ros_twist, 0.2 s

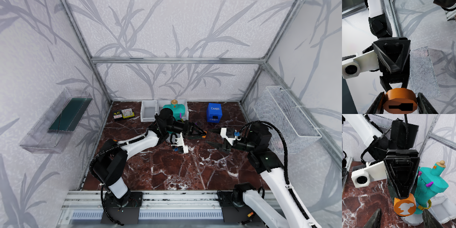R 200 -125 335, 34 93 -15, 92 -30 26, 49. L 215 -93 330, -34 -94 3, 26 -12 -96, 37. Camera -120 57 887, 63 -1 -77, 0 -100 1

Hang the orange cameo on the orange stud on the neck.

right_twist: {linear: {x: 0.009, y: 0.028, z: -0.005}, angular: {x: 0.00, y: 0.00, z: 0.00}}
right_gripper: {position: 0.050}
left_twist: {linear: {x: 0.001, y: 0.000, z: -0.010}, angular: {x: 0.05, y: 0.05, z: 0.00}}
left_gripper: {position: 0.029}
